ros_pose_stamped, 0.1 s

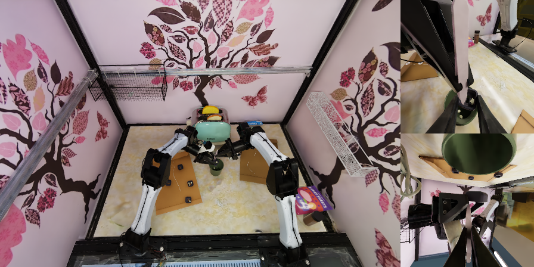R 399 -10 184, -27 90 -34, -94 -32 -10, 9. L 395 11 133, -28 -89 -36, -95 30 0, 32. Camera -85 39 907, 65 5 -76, 8 -100 0
right_pose: {position: {x: 0.3992, y: -0.0105, z: 0.1845}, orientation: {x: -0.684, y: 0.452, z: 0.440, w: 0.366}}
right_gripper: {position: 0.0091}
left_pose: {position: {x: 0.3947, y: 0.0114, z: 0.1330}, orientation: {x: 0.490, y: -0.665, z: 0.332, w: 0.456}}
left_gripper: {position: 0.0316}

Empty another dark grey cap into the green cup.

right_pose: {position: {x: 0.3927, y: -0.0043, z: 0.1908}, orientation: {x: -0.663, y: 0.464, z: 0.469, w: 0.356}}
right_gripper: {position: 0.0000}
left_pose: {position: {x: 0.3943, y: 0.0115, z: 0.1330}, orientation: {x: 0.490, y: -0.665, z: 0.331, w: 0.456}}
left_gripper: {position: 0.0199}
